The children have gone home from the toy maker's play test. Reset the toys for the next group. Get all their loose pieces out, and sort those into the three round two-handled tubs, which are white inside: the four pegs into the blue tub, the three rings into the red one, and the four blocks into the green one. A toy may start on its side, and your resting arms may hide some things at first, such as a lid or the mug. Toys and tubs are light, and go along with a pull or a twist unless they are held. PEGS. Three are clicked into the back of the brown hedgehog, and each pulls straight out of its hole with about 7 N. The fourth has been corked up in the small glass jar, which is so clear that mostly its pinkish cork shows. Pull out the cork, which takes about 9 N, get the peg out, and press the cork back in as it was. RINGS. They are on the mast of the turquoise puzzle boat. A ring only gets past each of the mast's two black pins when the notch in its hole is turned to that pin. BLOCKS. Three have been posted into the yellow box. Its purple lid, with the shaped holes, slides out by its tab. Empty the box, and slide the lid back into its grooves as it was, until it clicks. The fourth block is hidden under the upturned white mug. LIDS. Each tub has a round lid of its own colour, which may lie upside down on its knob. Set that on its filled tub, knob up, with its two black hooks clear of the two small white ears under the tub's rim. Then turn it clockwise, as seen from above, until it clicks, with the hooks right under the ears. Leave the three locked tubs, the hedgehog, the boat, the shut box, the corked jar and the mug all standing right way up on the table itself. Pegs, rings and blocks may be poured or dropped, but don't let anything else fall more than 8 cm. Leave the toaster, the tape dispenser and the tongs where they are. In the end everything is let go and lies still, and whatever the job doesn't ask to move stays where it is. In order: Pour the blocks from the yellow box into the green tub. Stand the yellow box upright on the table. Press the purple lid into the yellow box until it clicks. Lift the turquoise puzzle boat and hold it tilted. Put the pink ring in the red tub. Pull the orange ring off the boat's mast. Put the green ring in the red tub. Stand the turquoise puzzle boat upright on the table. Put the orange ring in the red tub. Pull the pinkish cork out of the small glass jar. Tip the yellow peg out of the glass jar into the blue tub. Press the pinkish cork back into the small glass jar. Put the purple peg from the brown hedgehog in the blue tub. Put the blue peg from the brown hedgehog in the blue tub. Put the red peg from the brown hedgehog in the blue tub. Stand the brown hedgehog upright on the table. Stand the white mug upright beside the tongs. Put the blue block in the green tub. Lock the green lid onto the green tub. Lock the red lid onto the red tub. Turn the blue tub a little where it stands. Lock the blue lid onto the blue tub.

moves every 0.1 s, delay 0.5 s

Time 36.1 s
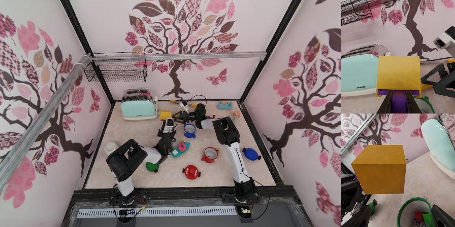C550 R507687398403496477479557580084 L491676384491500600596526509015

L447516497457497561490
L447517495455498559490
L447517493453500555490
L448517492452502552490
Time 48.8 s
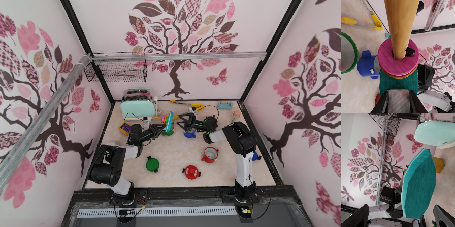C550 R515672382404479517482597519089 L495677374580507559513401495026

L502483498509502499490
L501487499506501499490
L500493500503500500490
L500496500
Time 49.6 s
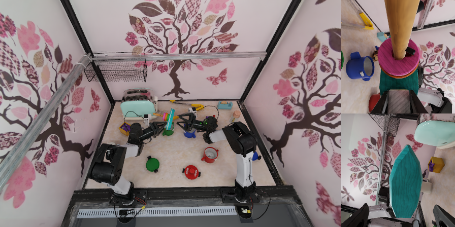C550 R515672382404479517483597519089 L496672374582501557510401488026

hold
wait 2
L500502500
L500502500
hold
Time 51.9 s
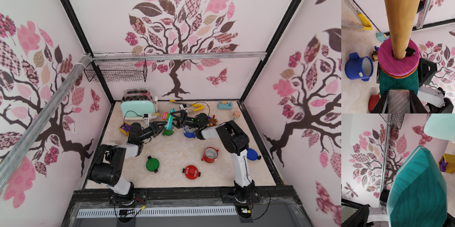C550 R502668384403475508477596518089 L496671373582501557510401487026

R499505504
hold
R501498500
hold
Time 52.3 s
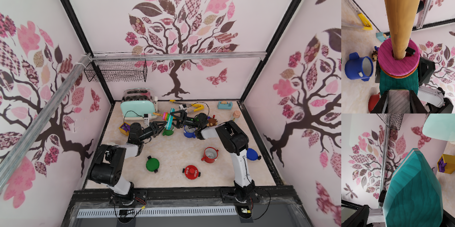C550 R501669385403476509478596518089 L496671373582501557510401487026

hold
hold
R501499500500499500460
R501499500500499500460
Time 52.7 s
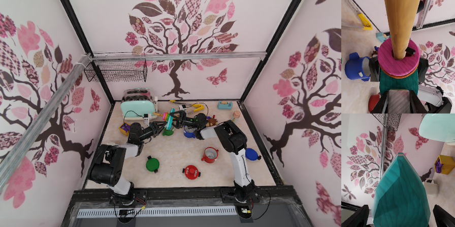C550 R501671386403476509478596518089 L496671373582501557510401487026

R501499500500499500460
R500499499500499500460
R500499499500499500460
R500499499500499500460
hold
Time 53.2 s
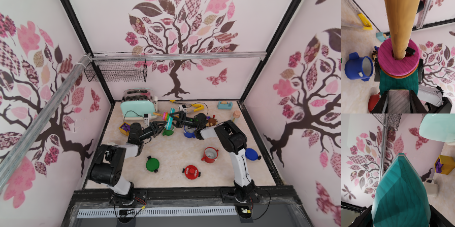C550 R501671386403476509478596518058 L496671373582501557510401487026

hold
hold
hold
L500501500500500500520
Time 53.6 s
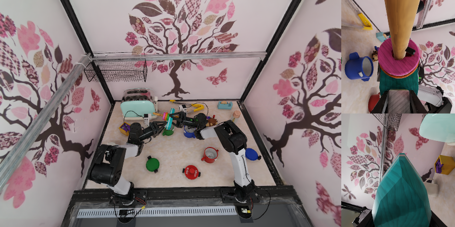C550 R501671386403476509478596518058 L496671374582501557510401487026

L500501500500500500520
L500500500501500500518
R500498501 L500505500
R500497501 L500508500497500500500
R500498501 L500508500497500500500
R500498501 L492508493497502501500
R501498501 L484508485497503501500
R501498501 L475507480497502501500
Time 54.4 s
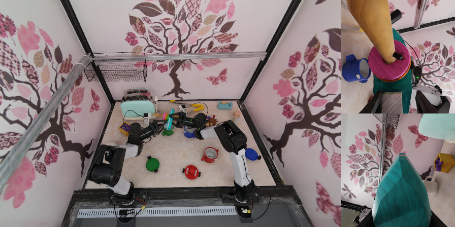C550 R501671385403477508479596517058 L496669373582498557509402484044

R501498501 L468506480497500500500
R505493509510507500490 L478506485
R510488518519512498490 L490509490496501500500
R515482525525516497490 L499509493496502500500
R520477531528518496490 L499508495496502500500
R520475528524516497490 L499508496496501500500
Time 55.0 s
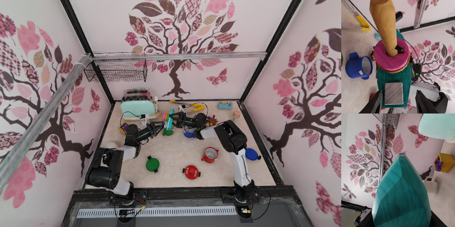C550 R501671385403477508479596517058 L490669370582498558510402483044

R516474521519513498490 L499507496496501500500
R509476509513507499490 L492501504497495500500
R504478502509504499490 L485493513499489500500
R502477499507502500490 L483483529502480498514
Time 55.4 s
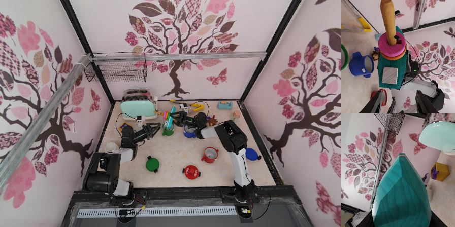C550 R503670390404477515484592534058 L488669368582498558510402483044

R502477497506501500490 L484477543504473497514
R502476497506501501490 L496477551505474496520
R502476496506500501490 L507480552505476496513
R501477496506500501490 L515491546503481496512
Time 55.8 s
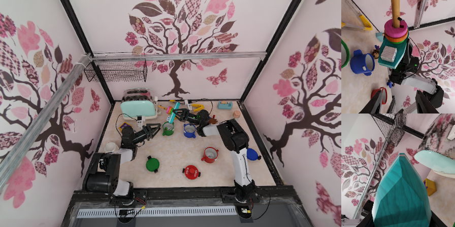C550 R507669396405478522490588546058 L487669368581499559510402485044

R501485498504500501490 L517495540502485496506
R500496499 L514494531503489496500
R500504501 L512493524504492496500
R500507501 L506493515503494497500
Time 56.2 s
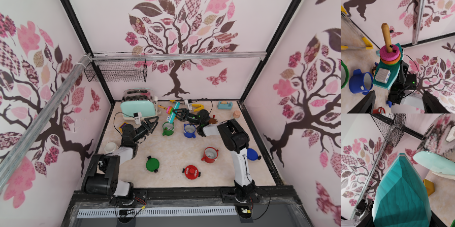C550 R507667396405478522491587548058 L486663380567494574512402481070

R500506501 L502494510502496498500
R499506501 L500494508502497498500
R500506500 L500493507502498498500
R500506500 L501494507502498498500
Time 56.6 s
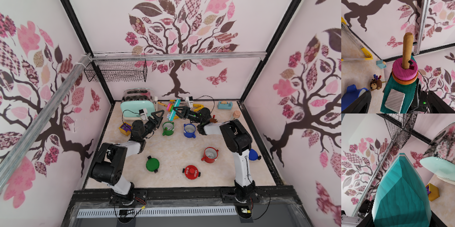C550 R508662395405475521490585552058 L492664388560493580512402482075

R500506500 L501494507
R500506500 L501496505
R500505500 L501499503
R500505500
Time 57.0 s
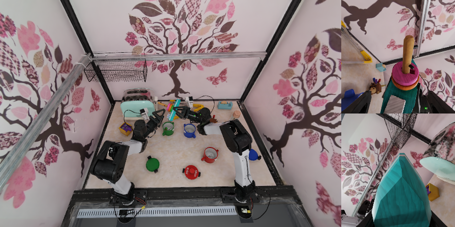C550 R508662395405475521490585552058 L492663389558492581512402482075

R500505500
R500505500
R500505500
R500505500
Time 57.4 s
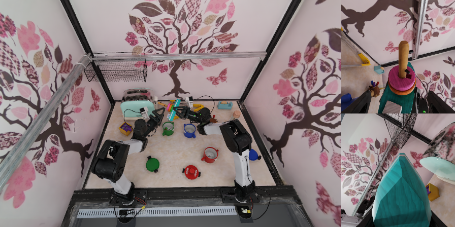C550 R508662395405475521490585552058 L492662391557490582511403480075

R500505500
R500505500
R500504500
hold
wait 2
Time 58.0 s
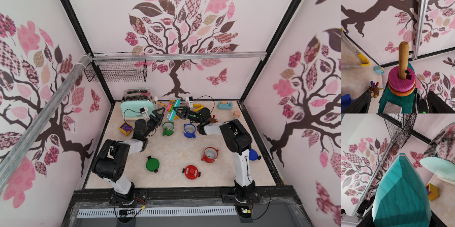C550 R507662395405475521490585552058 L492662391557490582511403480075

hold
L504500507498498500500
L508498514497496499500
L512499520497496499500
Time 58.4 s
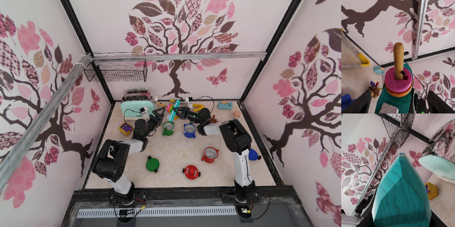C550 R507663395405476521490585551058 L492662391557490582511403480075

L513503522496497500500
L509508519496498501500
L507508515496498501500
L503507509496499501500
L501506505497499501500
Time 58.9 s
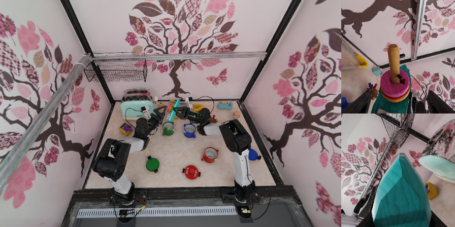C550 R507663395405476521490585551058 L495659394556488582510403479075

L499506502
L498507502
L499507501
L499507501
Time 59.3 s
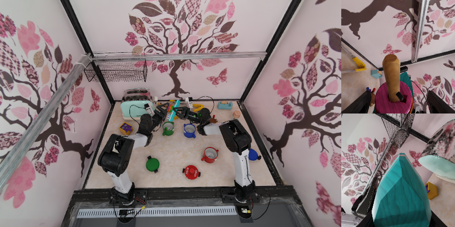C550 R507663395405476521490585551058 L499659399555489583510402481075

L499506501
L499504501
L499503500
hold
hold
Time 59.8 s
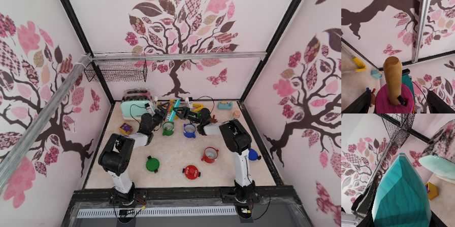C550 R507663395405476521490585551058 L499660400555490583510402481075

hold
L499501500500500500460
L500500500500500500460
L500500500500500500460
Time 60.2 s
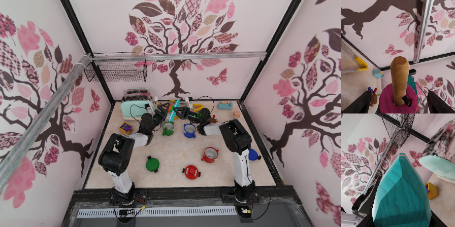C550 R507663395405476521490585551058 L498661400555492583511402483075

L500500500500500500460
L500500500500500500460
L500500500500500500460
hold
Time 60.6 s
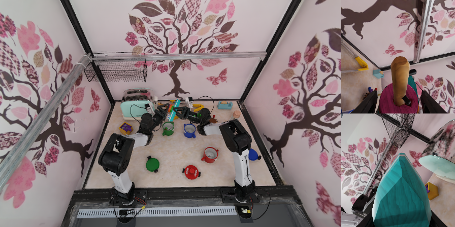C550 R507663395405476521490585551058 L498661400555492583511402483049

hold
hold
hold
L500500500500500500515
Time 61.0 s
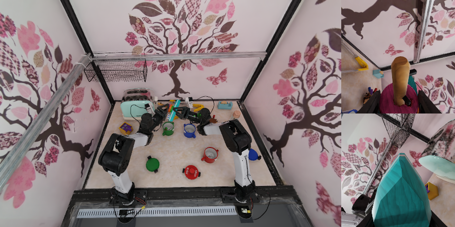C550 R507663395405476521490585551058 L498661400555492583511402483049

L500500500500500500515
L500500500500500500514
hold
hold
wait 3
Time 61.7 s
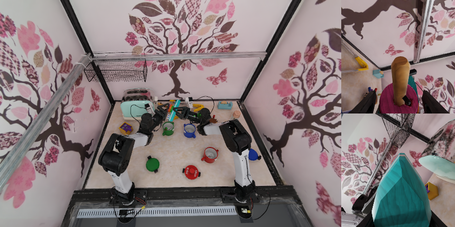C550 R507663395405476521490585551058 L498661400555492583511402483062

hold
hold
L498500500
L497500500
L497500500
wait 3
L499500500500500500460
L499500500500500500460
L499500500500500500460
L499500500500500500460
L499500500500500500460
hold
hold
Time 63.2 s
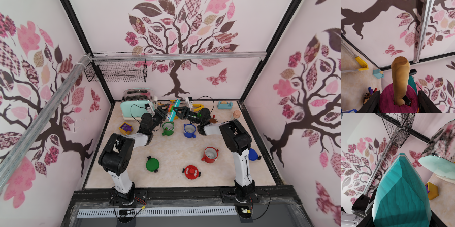C550 R507663395405476521490585551058 L498661400555492583511402483049

hold
hold
L499500500500500500515
L500500500500500500515
L500500500500500500514
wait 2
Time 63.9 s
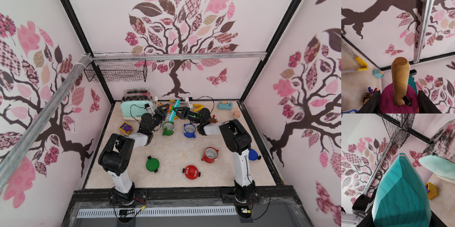C550 R507663395405476521490585551058 L498661400555492583511402483049

hold
hold
hold
hold
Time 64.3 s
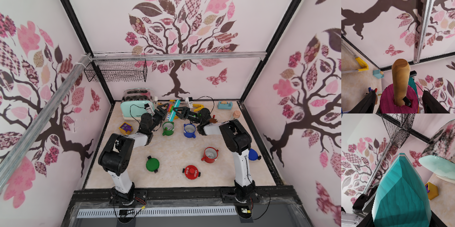C550 R507663395405476521490585551058 L498661400555492583511402483062

hold
L499499500
L497499500
L497499500
L498499500
L498499500
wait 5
L500499499500500500460
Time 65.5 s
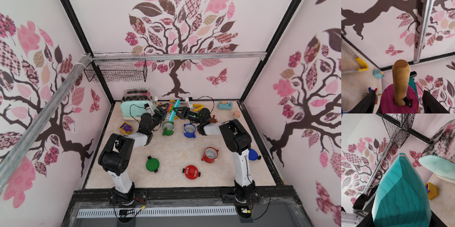C550 R507663395405476521490585551058 L498661400555492583511402483062

L500499499500500500460
L500500500500500500460
R500498500 L500499500500500500460
R500498500 L500498500500500500460
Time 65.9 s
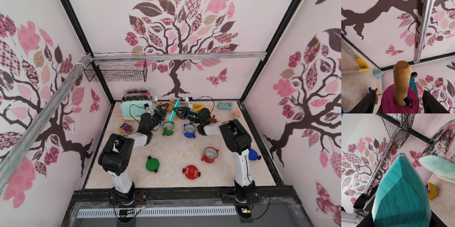C550 R507663395405476521490585551058 L497661400555492583511402483062

hold
hold
R500498500
R500498500
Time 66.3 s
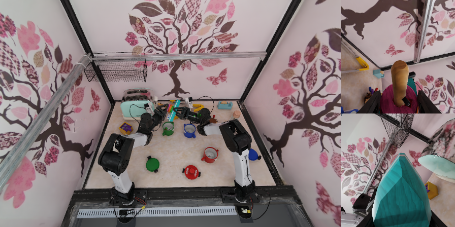C550 R507664395405476521490586551058 L497661400555492583511402483049

R500498500
R500498500
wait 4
R500498500
hold
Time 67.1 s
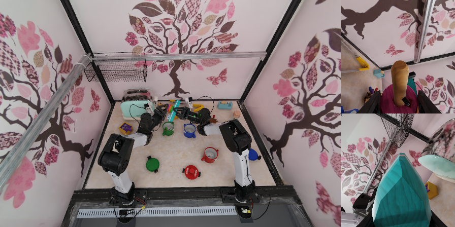C550 R507664395405476521490586551058 L497661400555492583511402484049

hold
L500498500501500500520
L500499500501500500520
L500499500501500500518
L500498500
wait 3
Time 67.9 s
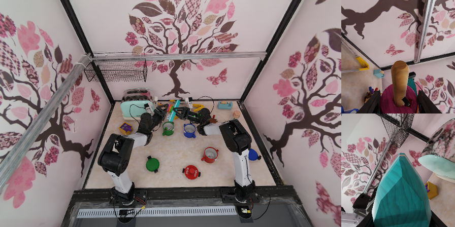C550 R507663395405476521490585551058 L497661400555493583511402484066

hold
hold
hold
hold
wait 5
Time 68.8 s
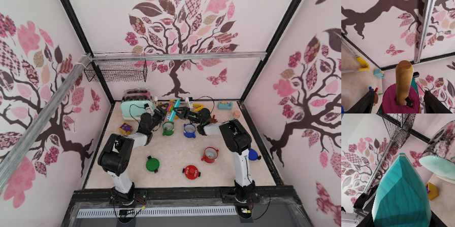C550 R508663395405476521490585552058 L497661400555492583511402484067

hold
hold
hold
R503498506507503499490
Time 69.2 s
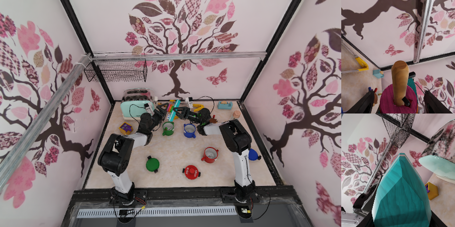C550 R507663395405476521490585551058 L497661400555492583511402483067

R506498513514506497490
R510498518520506496490
R513502522522506494490
R512509520518505493490
R509514515513503493490
R503515507508500494490 L494502491
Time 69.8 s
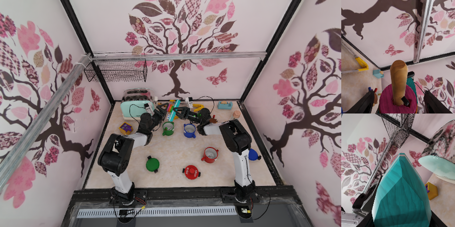C550 R508662396405476522491583555058 L497661400555492583511402483067

R499514503504499496490 L489503482
R498514501501498497490 L482504473
R498514501500498497490 L479501468
R498514501499498498490 L485497476501501499507
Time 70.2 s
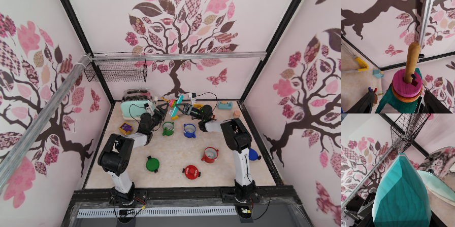C550 R513659403406474524498571571058 L497660400555491583511402483067

R498513501 L493497485501501499507
R499512501 L509499504500502500506
R500507500 L519502518
L523502523498502500500
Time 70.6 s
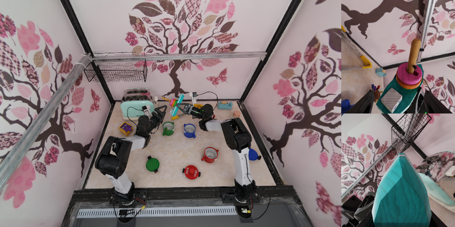C550 R513659403406475523500568573058 L492663394554493584512402485067

L522506522496502501500
L515511512495501501500
L508512506495500501500
L505513503495499501500
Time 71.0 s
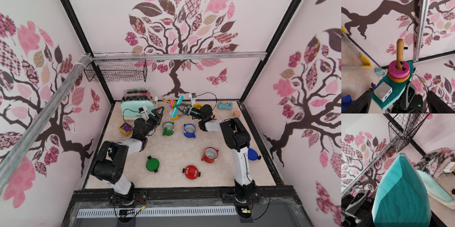C550 R512663403405477522500569572058 L491660394554491583511402482075

L504513502496499501500
L504512502496499501500
L504512502496499501500
L504511502496500501500
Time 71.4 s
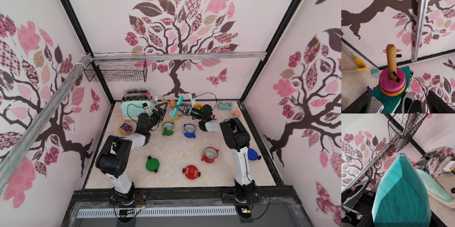C550 R512663403405477522500569573058 L496658399557490582510402481075

L502508502
L501503501
hold
L500497500
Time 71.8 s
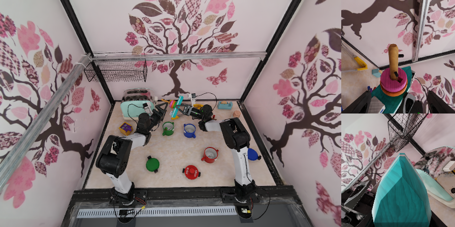C550 R512663403405477522500569573058 L496660399556492582511402482075

L500497500
L500498500
hold
hold
